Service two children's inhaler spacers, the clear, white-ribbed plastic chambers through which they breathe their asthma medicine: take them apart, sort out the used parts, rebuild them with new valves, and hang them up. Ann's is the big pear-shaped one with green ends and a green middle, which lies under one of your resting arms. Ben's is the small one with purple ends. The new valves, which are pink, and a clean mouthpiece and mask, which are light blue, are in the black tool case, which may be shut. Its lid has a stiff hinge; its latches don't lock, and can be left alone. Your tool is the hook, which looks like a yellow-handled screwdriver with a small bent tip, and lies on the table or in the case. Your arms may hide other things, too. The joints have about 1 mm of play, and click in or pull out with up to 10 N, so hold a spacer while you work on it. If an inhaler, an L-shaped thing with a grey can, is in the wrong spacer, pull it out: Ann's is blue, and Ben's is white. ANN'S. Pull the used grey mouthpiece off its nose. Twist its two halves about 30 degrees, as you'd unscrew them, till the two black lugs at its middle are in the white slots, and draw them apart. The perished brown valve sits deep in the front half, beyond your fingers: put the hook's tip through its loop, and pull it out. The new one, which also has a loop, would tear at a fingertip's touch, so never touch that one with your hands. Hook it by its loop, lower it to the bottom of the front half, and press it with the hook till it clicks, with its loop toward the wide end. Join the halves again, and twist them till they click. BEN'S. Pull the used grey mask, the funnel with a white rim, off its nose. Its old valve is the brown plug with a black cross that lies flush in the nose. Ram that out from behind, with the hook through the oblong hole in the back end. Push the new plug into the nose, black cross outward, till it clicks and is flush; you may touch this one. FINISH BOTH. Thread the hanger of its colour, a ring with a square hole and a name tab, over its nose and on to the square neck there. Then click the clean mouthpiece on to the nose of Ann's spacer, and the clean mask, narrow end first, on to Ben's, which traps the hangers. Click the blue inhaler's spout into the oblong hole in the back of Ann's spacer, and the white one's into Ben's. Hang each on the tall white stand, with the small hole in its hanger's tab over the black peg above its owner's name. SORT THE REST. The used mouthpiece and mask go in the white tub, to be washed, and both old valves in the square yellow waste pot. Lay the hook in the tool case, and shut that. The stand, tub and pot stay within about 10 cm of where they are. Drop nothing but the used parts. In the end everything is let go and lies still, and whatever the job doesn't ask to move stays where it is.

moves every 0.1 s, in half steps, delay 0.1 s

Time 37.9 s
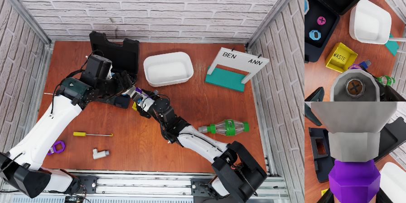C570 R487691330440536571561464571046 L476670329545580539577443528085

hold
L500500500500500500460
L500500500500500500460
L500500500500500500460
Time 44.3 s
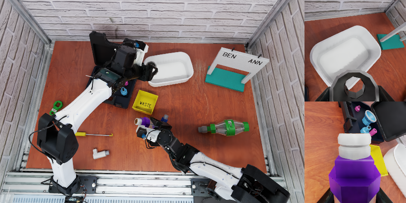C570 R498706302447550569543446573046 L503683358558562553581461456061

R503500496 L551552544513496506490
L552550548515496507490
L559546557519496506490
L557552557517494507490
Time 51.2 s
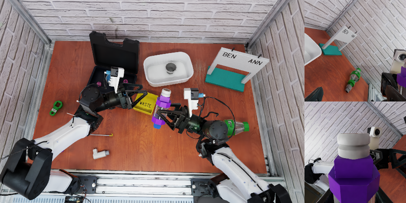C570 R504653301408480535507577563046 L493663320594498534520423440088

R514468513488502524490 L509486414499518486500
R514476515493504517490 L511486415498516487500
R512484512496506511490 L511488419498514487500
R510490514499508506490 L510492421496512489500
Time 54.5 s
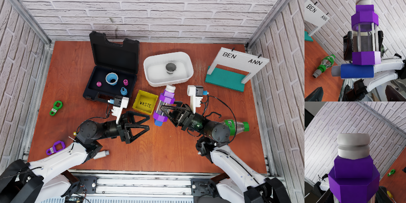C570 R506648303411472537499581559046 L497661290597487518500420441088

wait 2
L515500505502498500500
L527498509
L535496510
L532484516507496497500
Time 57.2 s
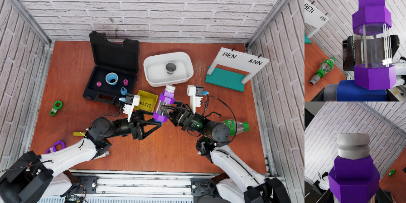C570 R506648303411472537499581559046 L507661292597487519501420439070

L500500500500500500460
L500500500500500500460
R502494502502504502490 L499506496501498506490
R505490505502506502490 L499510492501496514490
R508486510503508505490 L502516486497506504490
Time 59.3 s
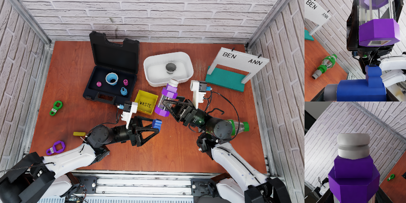C570 R508644307413470539499580560046 L505666287597488521503420440070

R504498503 L496494491
L497492493
L499490496
L498494498
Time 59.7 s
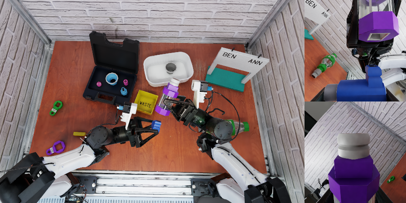C570 R508644307414469540500579561046 L504666286597487520502420439070

hold
hold
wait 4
L503530492498494512490
L505560485496490524490
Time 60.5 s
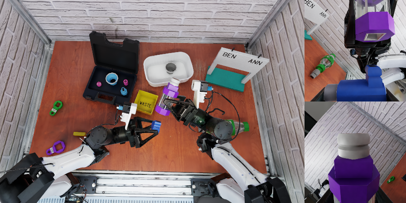C570 R508644307414469540500579561046 L504666285597487519501420439070

L505574483495486530490
L506590489495482540490
L507600495496478546490
L506588501499480540490
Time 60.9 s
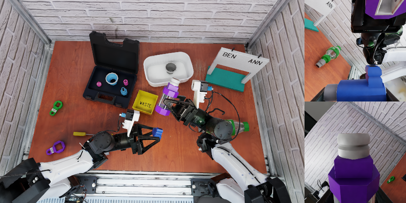C570 R508644307414469540500579561046 L506674280598501522514420442070

L506594499500480547490
L504600499501480553490
L507600495504482560490
L509594496507486564490
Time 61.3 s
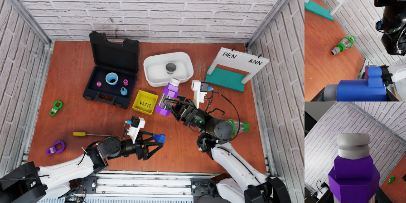C570 R508644307414469540500579561046 L508688276594523527534425444070

L505580505511488565490
L501578506513490565490
L493580507512494567490
L489586506512496571490
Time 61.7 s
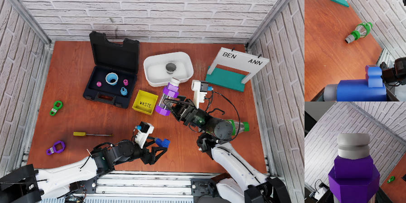C570 R508644307414469540500579561046 L512694274586542530551437442070

L482584511511500573490
L476580512514502572490
L469570515514506570490
L467564516514508568490
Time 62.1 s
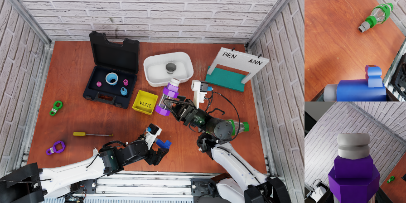C570 R508644307414469540500579561046 L512702274572562532565456438070

L464556520513510561490
L462548522514510557490
L461542524513510553490
L467534527512508549490
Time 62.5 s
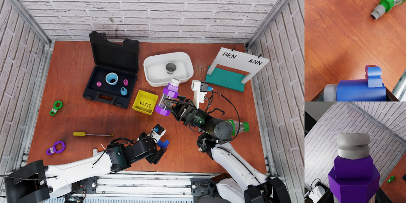C570 R508644307414469540500579561046 L511706276557575532570476433070

L467538527510508545490
L463544526511506543490
L466560522508504536490
L474566522507502528490
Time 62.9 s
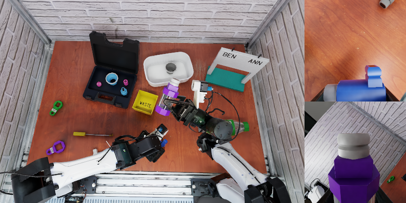C570 R508644307414469540500579561046 L509710278547582533569489429070

L482554519507500519490
L485550518505500515490
L481548513504498513490
L482550511502498513490
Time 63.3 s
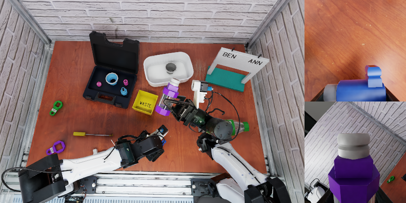C570 R508644307414469540500579561046 L508716279543584533568494427070

L480550511502498513490
L482540511502498513490
L482538511502498511490
L482538511502498511490
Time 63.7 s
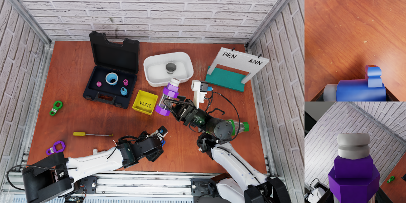C570 R508644307414469540500579561046 L508719279543584533568494427070

L480542511502498513490
L480544509501498514490
L482538509502498513490
L482532509502498513490
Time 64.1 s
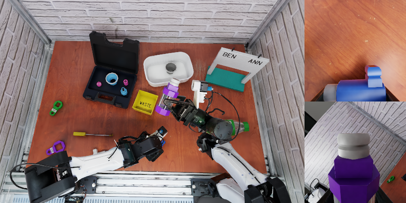C570 R508644307414469540500580561046 L508722279543584533568495427070

L480528509502498513490
L480528509502498513490
L480528509502496513490
L478528508502496513490
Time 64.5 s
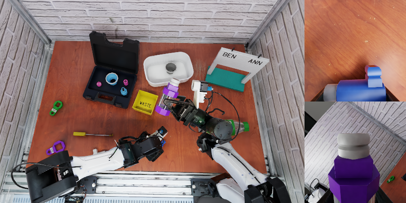C570 R508644307414469540500580561046 L508722279543584534568495427070

L481524507500498512490
L485514505501498508490
L491506503
L494504499
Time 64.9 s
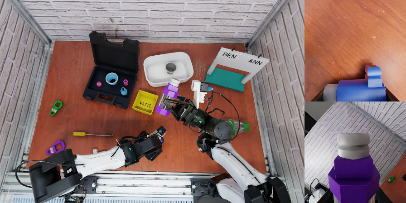C570 R508644307414469540500580561046 L506725280539585535569498428070

L496504497
L498502498
L498502498
L498502498
L498502498
L498502498
L498502498
L498502498
L498502498
hold
R491512517482500497490 L498502498500500502519
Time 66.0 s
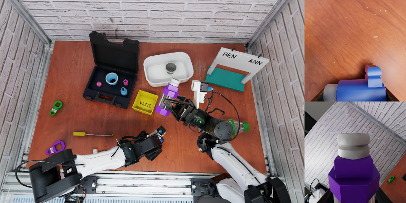C570 R508644307414469540500580561046 L505725281538585535569499428070

R480522531466498496490 L498502498500500502519
R474528540456496494490 L491474492497500504517
R471522546454496494490 L488442488
R474518542460498495490 L486426485498502502500
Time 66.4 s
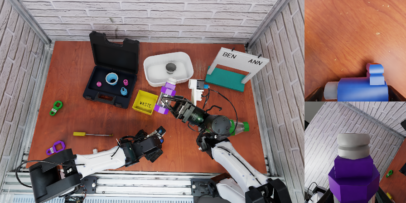C570 R506648310412479543501588547046 L503725280534588533570501428088

R471528546454498494490 L487412494497488491500
R469538549448498493490 L489408502495474483500
R466542553443500492490 L473428505489460482492
R464544551441500489490 L460446507487450483492
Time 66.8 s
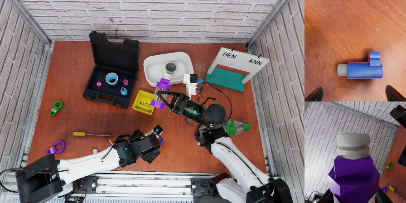C570 R503651315411490544504595530046 L500717278532589533573499432086

R465544547441500489490 L452458510485444483491
R466546543439500487490 L447464511485440483495
R467550539439502487490 L443468510485440483492
R467552535440502485490 L439474509484442485495
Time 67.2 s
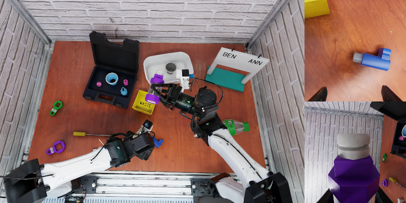C570 R498657321410507544509600502046 L493712279528590533587491453075

R466554530440502485490 L437478509484442485493
R468554529440502483490 L440480507484442485495
R467554523440502483490 L440482505482444485492
R469554517440502483490 L442484504482444485495
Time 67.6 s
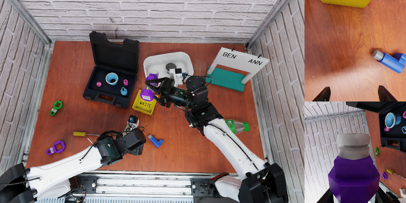C570 R493664326412528539517594471046 L482709282521592533597484483064

R469554513440502481490 L442486504482446485492
R470556509440504481490 L443488500482446485495
R473558505441504479490 L443490500480448484492
R474560499441504477490 L443490500480448484495
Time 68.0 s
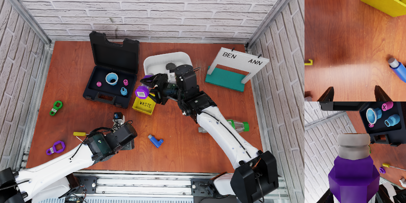C570 R489671328416545531524581447046 L472708284515594530597481511054

R474564495439504475490 L443492500480448484492
R474564489439504475490 L443494498482448485495
R477568484440506473490 L442498496480448484492
R477568480440506471490 L442498496480450486495
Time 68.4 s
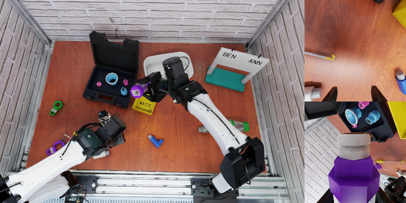C570 R485677328421558520529564429046 L463708286512596526591479535046

R478568478441506469490 L442500496480450486493
R478568476441506469490 L444500496482450485500
R481572470439506467490 L442502496482450485500
R484574463439508465490 L442502496482450485500
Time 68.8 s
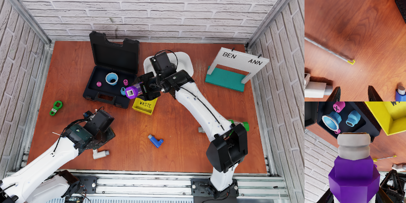C570 R480685327431572504534538414046 L451709288510598519575481563038

R483576460439508465490 L441504498482450485500
R483574458439508465490 L442504496482450487500
R492558464454506471490 L442506496482450487500
R504542466467504480490 L442508496482452487500
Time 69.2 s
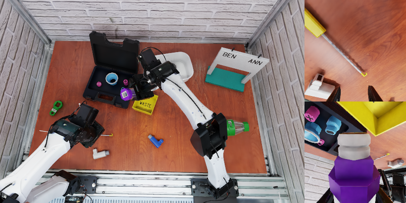C570 R476692326439579491535517408046 L441710290509599513557484581038

R514528466476502486490 L440512497482452487500
R511516475484502489490 L438514497480452486500
R505514483487502492490 L442514496482454487500
R505512485489502494490 L452510497486460487500
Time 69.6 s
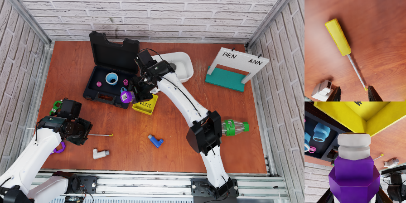C570 R477695323444581486535508407046 L426713290511599505529492595038

R502512488491500496490 L463506502490468490500
R500514490492500497490 L481500503494480491500
R497512491494498497490 L485496505496482491500
R497506495 L486494508499484492500
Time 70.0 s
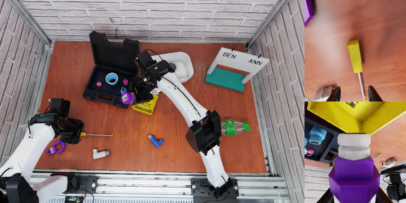C570 R477696322445582484534504406046 L420715290512599500516498599038

L484494507499484494500
R500496500 L487496506499484494500
L487494506499486494500
L486494508499486494500
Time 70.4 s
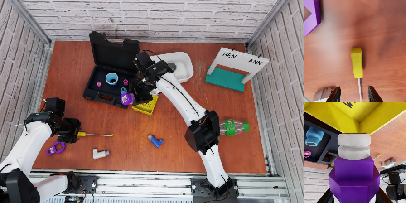C570 R477697321446582482535503406046 L416716290514599499508500600038

L488494508499486494500
L491494506499488494500
L497494506501490496500
L501492504501494496500
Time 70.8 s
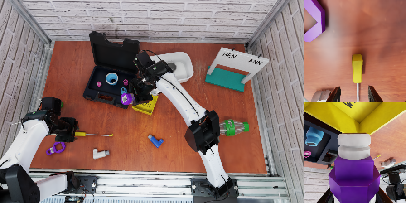C570 R477697321446582482535503406046 L414716291515599498504501600038

L503492505503496496500
L503492505503496496500
L504492503503496496500
L504492503503496496500
L504492503
L501492504
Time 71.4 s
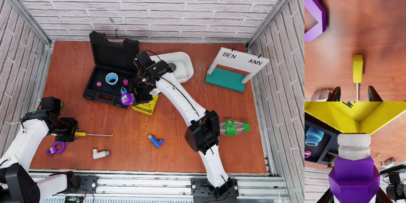C570 R477697321446582482535503406046 L414716291516599498503502600038

L502492502
L500494502
L500496500
hold
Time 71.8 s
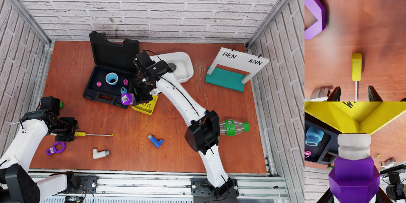C570 R477697321446582482535503406046 L414716291517599499501501600038

hold
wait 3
L505514507
L508528512502504500500
L508528512
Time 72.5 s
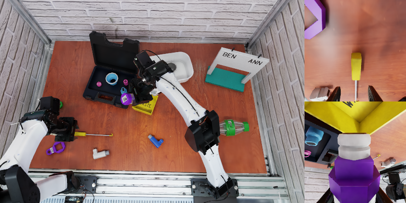C570 R477697321446582482535503406046 L414715292516599500501499600038

L509538506
L512542500
L513544498
L510534500
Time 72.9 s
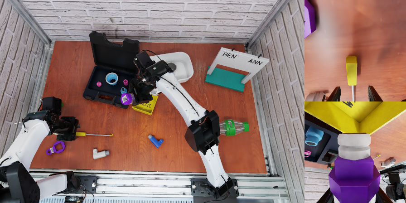C570 R477697321446582482535503406046 L415718293516599501502499600038

L508530499
L509530497
L509536494
L510536492
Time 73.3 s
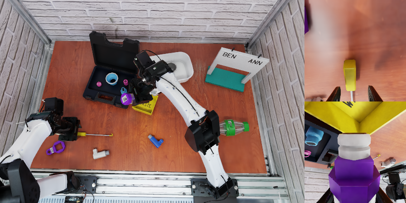C570 R477697321446582482535503406046 L415721293516599502502498600038

L509534494
L507528495
L507524495
L507520495
